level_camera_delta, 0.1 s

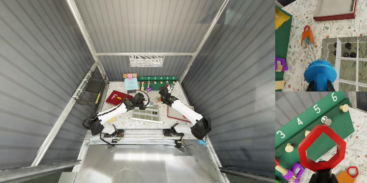R 281 642 516, 33 39 86, 81 35 -47, 16. L 88 675 364, 71 63 32, -1 46 -89, 16. Camera 897, -1 79 61, 100 2 0

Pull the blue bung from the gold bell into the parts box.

R485488519517491480484 L480531499480503520484
